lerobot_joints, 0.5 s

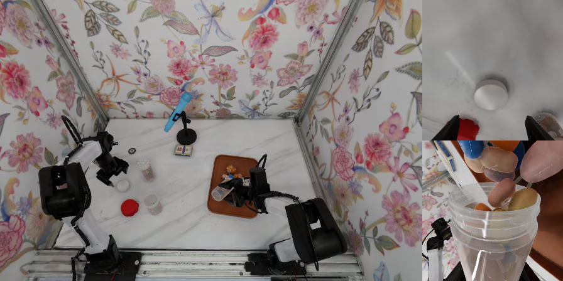R joints 14 82 24 14 -47 83, 261 -109 72, 30 83 -47, -59 -23 -77, 54. L joints 10 107 77 -62 2 -50, 326 362 66, -1 -2 -100, 87 -50 0, 74. Camera -130 -66 898, 63 1 -78, 1 -100 -1
{"right_j1.pos": 14.3, "right_j2.pos": 82.4, "right_j3.pos": 24.3, "right_j4.pos": 13.9, "right_j5.pos": -46.9, "right_j6.pos": 83.3, "right_grip.pos": 57, "left_j1.pos": 10.4, "left_j2.pos": 106.5, "left_j3.pos": 77.1, "left_j4.pos": -62.4, "left_j5.pos": 1.6, "left_j6.pos": -49.5, "left_grip.pos": 79}

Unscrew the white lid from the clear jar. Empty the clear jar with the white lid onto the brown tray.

{"right_j1.pos": 12.9, "right_j2.pos": 82.6, "right_j3.pos": 33.2, "right_j4.pos": 6.5, "right_j5.pos": -49.6, "right_j6.pos": 99.6, "right_grip.pos": 46, "left_j1.pos": 10.5, "left_j2.pos": 103.9, "left_j3.pos": 81.9, "left_j4.pos": -69.7, "left_j5.pos": 0.8, "left_j6.pos": -49.3, "left_grip.pos": 80}
